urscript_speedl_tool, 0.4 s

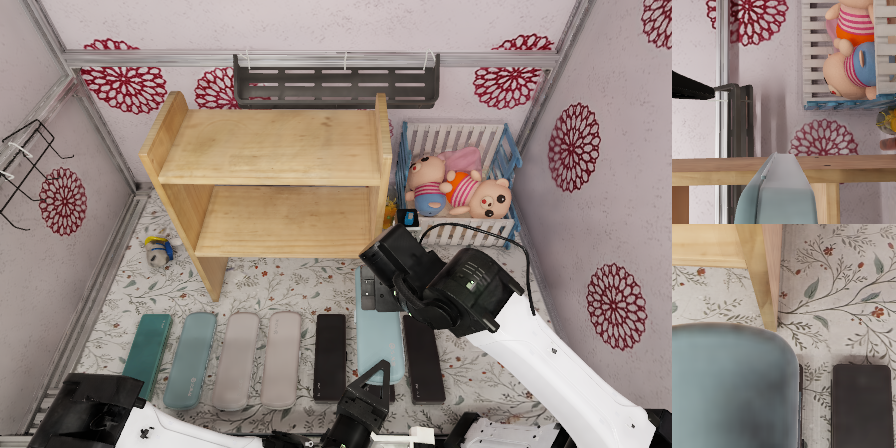R 103 565 340, -3 80 60, 100 1 4, 91. L 69 625 212, 50 1 87, -3 100 0, 20. Camera 883, 0 77 64, 100 0 0

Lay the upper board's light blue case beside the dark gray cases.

speedl(in_tool([-0.014, -0.031, 0.006, 0.00, -0.01, 0.00]), a=5) # right
rq_move(0) # right
speedl(in_tool([0.021, 0.015, 0.015, 0.00, 0.00, 0.00]), a=5) # left
rq_move(255) # left
